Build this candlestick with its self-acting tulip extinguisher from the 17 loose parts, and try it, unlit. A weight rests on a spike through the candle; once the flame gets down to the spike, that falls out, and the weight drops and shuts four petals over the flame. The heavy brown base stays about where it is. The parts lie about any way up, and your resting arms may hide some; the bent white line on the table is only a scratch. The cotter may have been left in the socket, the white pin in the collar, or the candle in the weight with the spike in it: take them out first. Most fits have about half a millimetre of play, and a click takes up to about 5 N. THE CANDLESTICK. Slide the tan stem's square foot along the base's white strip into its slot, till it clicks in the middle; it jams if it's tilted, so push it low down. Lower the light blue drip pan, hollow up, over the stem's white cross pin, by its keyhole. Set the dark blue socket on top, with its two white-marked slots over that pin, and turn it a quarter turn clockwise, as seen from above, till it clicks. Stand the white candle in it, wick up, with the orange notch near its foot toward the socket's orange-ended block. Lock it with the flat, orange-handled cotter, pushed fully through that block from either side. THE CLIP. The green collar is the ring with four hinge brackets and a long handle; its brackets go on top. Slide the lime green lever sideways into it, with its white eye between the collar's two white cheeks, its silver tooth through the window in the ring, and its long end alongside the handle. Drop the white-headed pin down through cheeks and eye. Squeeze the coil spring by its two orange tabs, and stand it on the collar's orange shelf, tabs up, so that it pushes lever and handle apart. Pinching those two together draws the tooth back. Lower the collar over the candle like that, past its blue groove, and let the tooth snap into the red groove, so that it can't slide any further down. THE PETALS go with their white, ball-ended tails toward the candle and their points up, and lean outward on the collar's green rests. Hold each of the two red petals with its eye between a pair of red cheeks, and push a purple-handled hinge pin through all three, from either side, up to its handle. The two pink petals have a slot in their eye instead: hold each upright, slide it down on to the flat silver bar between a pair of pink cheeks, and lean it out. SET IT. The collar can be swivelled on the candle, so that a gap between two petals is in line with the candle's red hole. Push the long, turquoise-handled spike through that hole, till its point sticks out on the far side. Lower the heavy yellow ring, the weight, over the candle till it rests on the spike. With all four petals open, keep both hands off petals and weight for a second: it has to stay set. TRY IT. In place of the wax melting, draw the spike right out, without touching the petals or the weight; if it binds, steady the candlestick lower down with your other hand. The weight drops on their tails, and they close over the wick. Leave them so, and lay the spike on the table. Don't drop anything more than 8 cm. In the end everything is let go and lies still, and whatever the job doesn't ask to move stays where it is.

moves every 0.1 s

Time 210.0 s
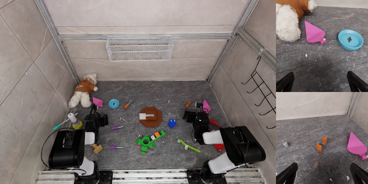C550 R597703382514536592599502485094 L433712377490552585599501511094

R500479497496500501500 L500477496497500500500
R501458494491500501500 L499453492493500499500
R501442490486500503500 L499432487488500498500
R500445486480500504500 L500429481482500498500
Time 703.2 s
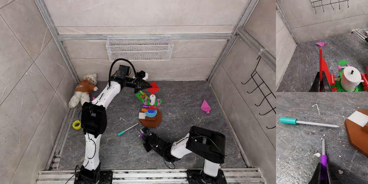C550 R510723343445555563576502565010 L524657396597523497493517402002

hold
R501502499
R501491499
R501479499
R505462500499493499491
R506447502498486500491
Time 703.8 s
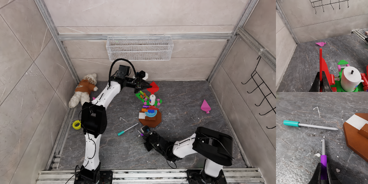C550 R511716344443555561574502567010 L524657396597523497493517402002

R511443500498480501491
R513450494497475499491
R511455486498471497491
R509455481499469497491
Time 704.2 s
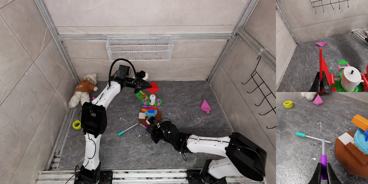C550 R517698347431552551561504579010 L524657396597523497493517402002

R507451479502468498491
R506447479503468498491
R518450485501470496491
R530454491498471494491
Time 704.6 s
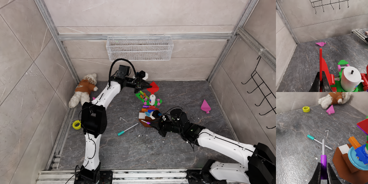C550 R521681347421550535541499591010 L524657396597523497493517402002

R538471496493477493491
R539487495490480493491
R536501492486482493491
R535509496486484495491
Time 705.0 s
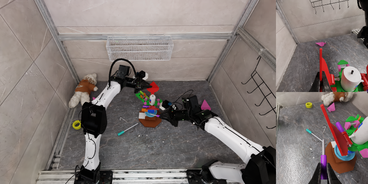C550 R535675354421557524530501595010 L524657396597523497493517402002

R533508499487486498491
R532505502489487501491
R529504504491488504491
R527504506492489506491
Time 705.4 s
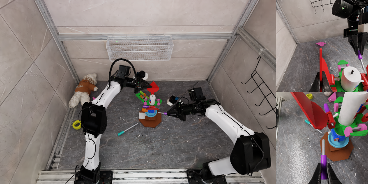C550 R547680362422561514524509596010 L524657396597523497493517402002

R526505506492490507491
R515500499494491507491
R512495504496493507491
R511490510498495507491
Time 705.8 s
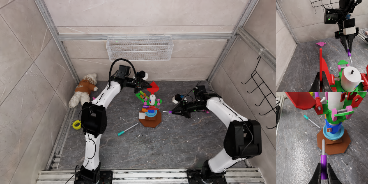C550 R555684368420560508520513597010 L524657396597523497493517402002

R515489521500497507491
R511488528501498507491
R502485529502497508491
R494481530503496509491
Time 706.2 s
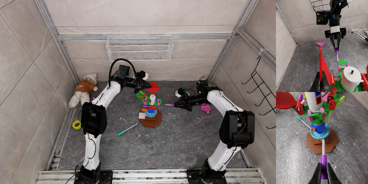C550 R560683379419557511519508598010 L524657396597523497493517402002

R483478524503494508491
R476478516502492507491
R473480509501492506491
R471482503499492506491
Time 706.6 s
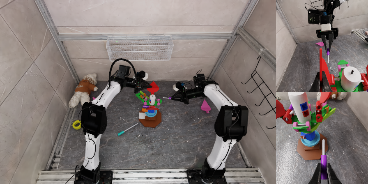C550 R555679390417554512514499599010 L524657396597523497493517402002

R476486499498493505491
R479489496496495505491
R481491493495496504491
R481492491495496504491
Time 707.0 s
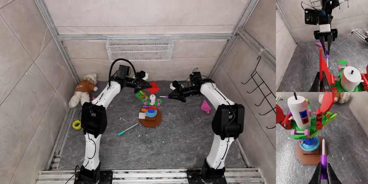C550 R551678391416553510510497599010 L524657396597523497493517402002

R482492492495497503491
R483492493494498503491
R484492495495498503491
R485493496495498502491
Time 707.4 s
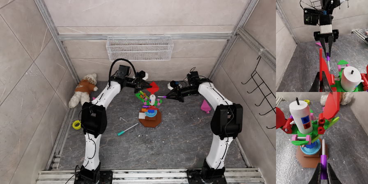C550 R547677391416553508507497600010 L524657396597523497493517402002

R488494495495499502491
R491495494494499502491
R493495494494500502491
R494495494494500502491
